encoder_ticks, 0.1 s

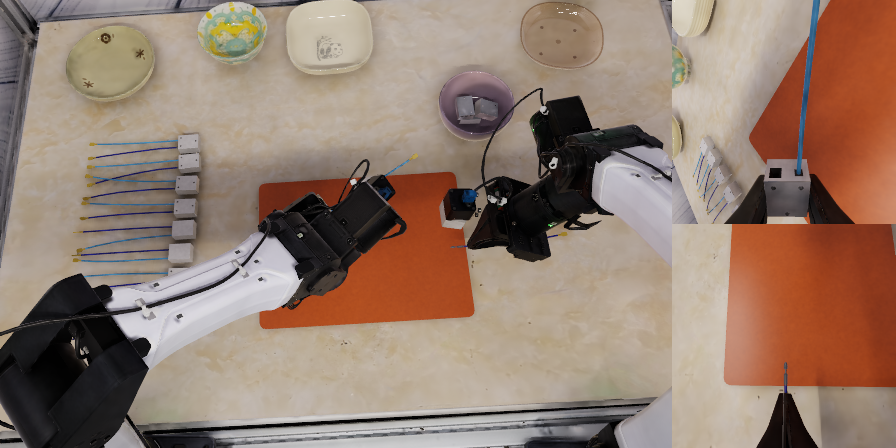R joints 12 102 67 -56 -34 -81, 288 -150 76, -10 54 -83, 100 6 -8, 1. L joints -48 102 64 -33 -33 8, 320 77 78, 61 14 -78, -60 -56 -57, 24. Camera 6 12 853, 37 4 -93, 1 -100 -4
2181,3209,2812,1408,1663,1128,1,1497,3212,2781,1668,1670,2143,24

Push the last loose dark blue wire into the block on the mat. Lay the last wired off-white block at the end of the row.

2228,3276,2950,1333,1643,1196,0,1493,3176,2734,1777,1637,2279,0
